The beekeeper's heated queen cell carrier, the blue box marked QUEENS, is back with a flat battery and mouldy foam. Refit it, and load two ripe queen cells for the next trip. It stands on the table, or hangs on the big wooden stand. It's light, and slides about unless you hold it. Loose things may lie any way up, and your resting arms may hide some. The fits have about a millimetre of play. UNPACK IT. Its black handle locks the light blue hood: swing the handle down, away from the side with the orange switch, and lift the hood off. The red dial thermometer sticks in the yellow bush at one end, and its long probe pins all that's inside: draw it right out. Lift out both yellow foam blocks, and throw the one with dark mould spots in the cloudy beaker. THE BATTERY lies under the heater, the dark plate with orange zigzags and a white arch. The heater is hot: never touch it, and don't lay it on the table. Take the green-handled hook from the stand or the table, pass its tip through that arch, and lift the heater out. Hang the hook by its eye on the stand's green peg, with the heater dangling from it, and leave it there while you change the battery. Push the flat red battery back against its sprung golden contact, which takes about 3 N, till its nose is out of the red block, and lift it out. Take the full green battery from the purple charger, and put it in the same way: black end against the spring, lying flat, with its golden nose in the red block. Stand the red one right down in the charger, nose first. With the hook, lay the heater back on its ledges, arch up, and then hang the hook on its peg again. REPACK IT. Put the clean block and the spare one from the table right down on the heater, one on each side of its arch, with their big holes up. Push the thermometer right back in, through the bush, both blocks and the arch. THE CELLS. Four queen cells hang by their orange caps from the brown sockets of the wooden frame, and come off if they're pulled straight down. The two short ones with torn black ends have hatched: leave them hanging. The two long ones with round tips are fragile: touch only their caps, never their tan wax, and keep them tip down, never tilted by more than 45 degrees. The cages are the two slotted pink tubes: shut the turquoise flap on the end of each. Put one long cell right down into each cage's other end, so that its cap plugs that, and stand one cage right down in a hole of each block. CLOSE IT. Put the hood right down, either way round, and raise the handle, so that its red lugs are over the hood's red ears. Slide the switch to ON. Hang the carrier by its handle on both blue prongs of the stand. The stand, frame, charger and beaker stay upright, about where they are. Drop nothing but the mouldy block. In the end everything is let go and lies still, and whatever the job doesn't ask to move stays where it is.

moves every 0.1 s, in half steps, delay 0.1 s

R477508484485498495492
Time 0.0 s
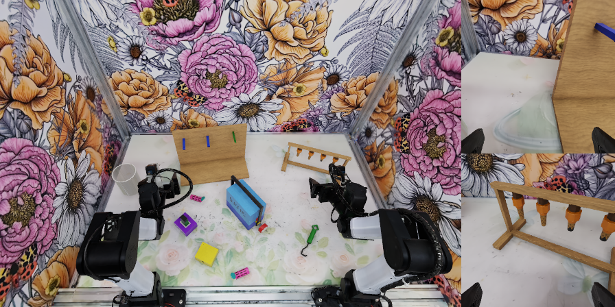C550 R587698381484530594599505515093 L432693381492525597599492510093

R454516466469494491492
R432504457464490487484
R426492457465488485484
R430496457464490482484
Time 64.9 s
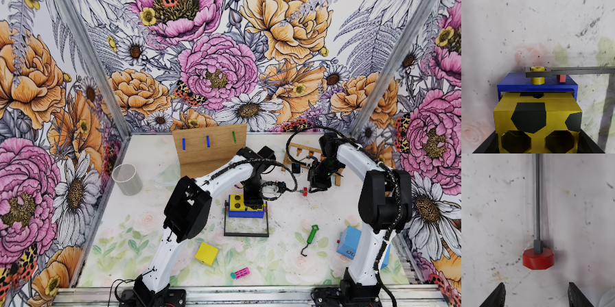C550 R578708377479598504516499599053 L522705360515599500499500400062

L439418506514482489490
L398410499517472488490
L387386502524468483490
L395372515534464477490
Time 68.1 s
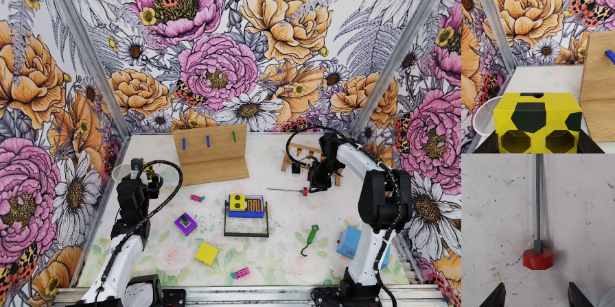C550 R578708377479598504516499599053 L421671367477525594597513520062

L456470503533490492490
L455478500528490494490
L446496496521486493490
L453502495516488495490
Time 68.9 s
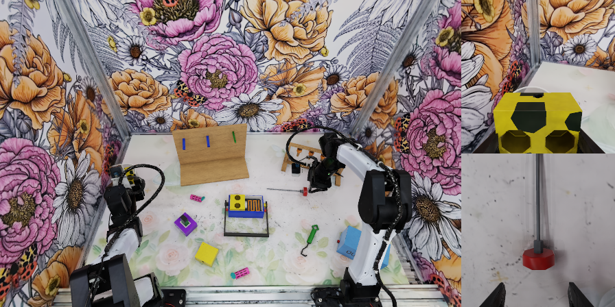C550 R578708377479598504516499599053 L404680368463524590593505537062

L488468507524498501490
L490466506523498503490
L491470505521498502490
L489470504521498502490
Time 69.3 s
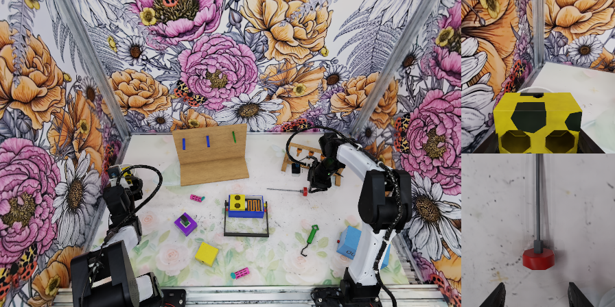C550 R578708377479598504516499599053 L401682369461523589592503539062

L489472504520498501490
L495470502519500503490
L502466501519500503490
L504462500519502503490
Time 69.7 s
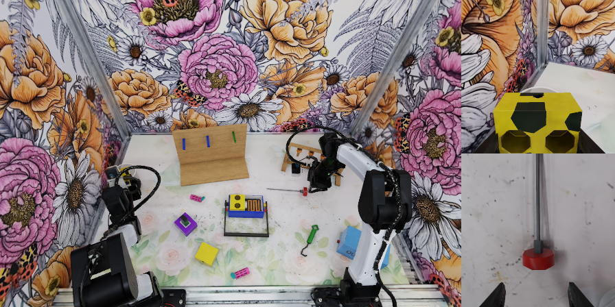C550 R578708377479598504516499599053 L399683369460522589591502541062

L504464500519502503490
L504466500516502503490
L504468500516502503490
L504472497514500503490
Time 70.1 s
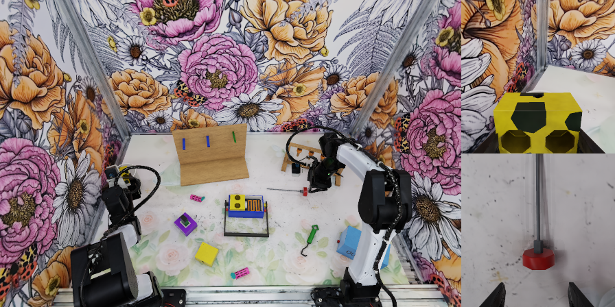C550 R578708377479598504516499599053 L399682370460520590591501540062

L503476499510500503490
L503480499508500502490
L502484501
L502490501
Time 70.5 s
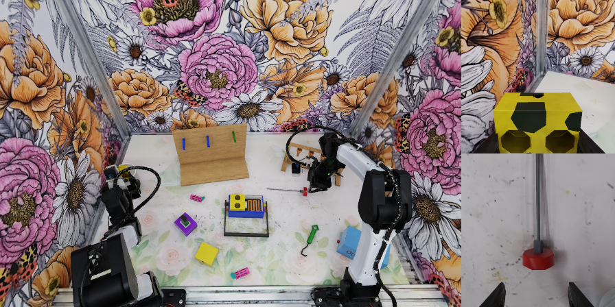C550 R578708377479598504516499599053 L399679369460515590591500540062

hold
hold
hold
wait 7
R472496493498502499523 L490502520
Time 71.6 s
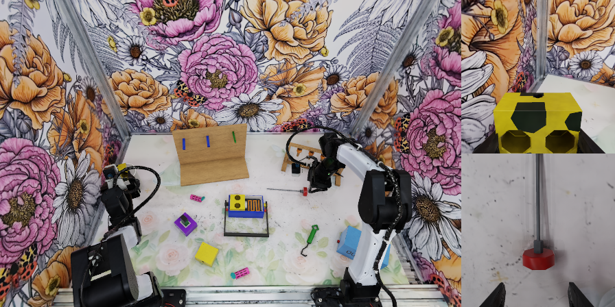C550 R578708377479598504516499599053 L399678369460514591591500540062

R444492486496506498523 L481502539502500501490
R421486479496504498512 L474498556
R410482474 L474488563507500504490
R419478474499502497500 L478474558511500505490
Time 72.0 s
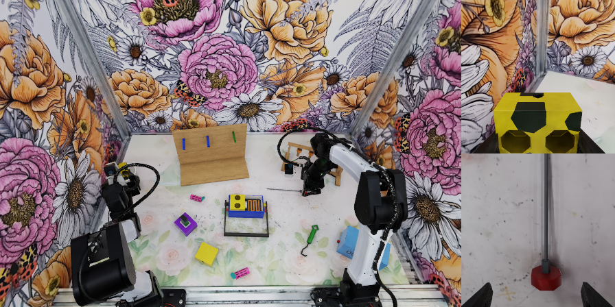C550 R569708375479598502516501599075 L397681374460517590591500541062

R426472474 L481478548513500506490
R426466474502504496500 L481490542511500505490
R427462475503502495500 L482498536509500504490
R424458478504502496500 L487506527509500504490
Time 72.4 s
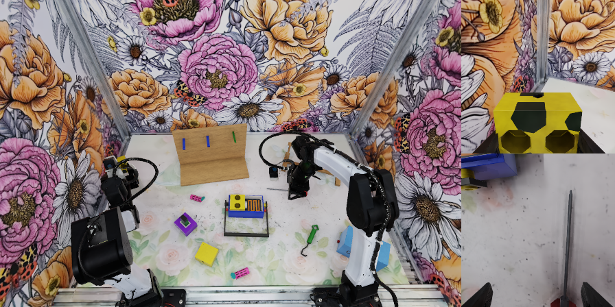C550 R555708371479598499513504599075 L394681381460514590591500541062

R424458478504502496500 L491508518509500504490
R428462478504502496500 L496510513509500504490
R427466475503502495500 L497524510504500502490
R427470475501502494500 L499538506500500500490
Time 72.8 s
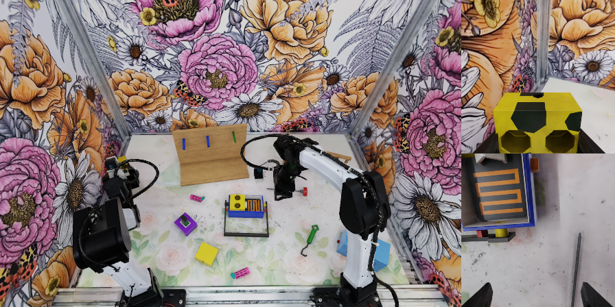C550 R541703368480598500510503599075 L393684383460513591591500541062

R431476477498502495500 L498548504496500498490
R430484474496502494500 L500538500
R431490473495502491500 L498518499
R434490472495502491500 L499504502
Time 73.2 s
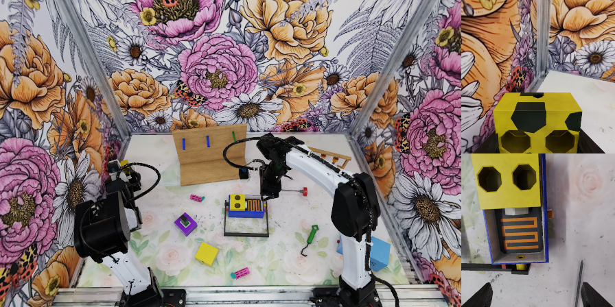C550 R527699365480598500508502600075 L393691383460515590591500541062

R429486481501500494500
R428486487504500497500 L501504503
R425484494505498498500 L499506502
R444490497505500498500 L499506502
